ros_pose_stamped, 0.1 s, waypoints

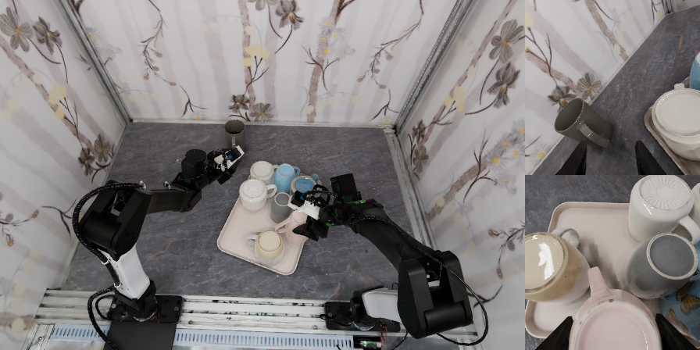R 246 -132 114, 18 68 -71, 97 -26 0, 71. L 453 86 154, 79 -54 -28, -60 -61 -51, 42. Camera -142 -36 921, 56 2 -83, 4 -100 0
right_pose: {position: {x: 0.2464, y: -0.1317, z: 0.1137}, orientation: {x: -0.734, y: -0.561, z: -0.303, w: 0.233}}
right_gripper: {position: 0.0707}
left_pose: {position: {x: 0.4526, y: 0.0856, z: 0.1545}, orientation: {x: 0.667, y: -0.440, z: 0.601, w: 0.011}}
left_gripper: {position: 0.0420}

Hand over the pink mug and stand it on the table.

right_pose: {position: {x: 0.2370, y: -0.1140, z: 0.1942}, orientation: {x: -0.778, y: -0.449, z: -0.236, w: 0.371}}
right_gripper: {position: 0.0302}
left_pose: {position: {x: 0.3935, y: 0.0744, z: 0.2020}, orientation: {x: 0.442, y: -0.591, z: 0.673, w: -0.044}}
left_gripper: {position: 0.0473}
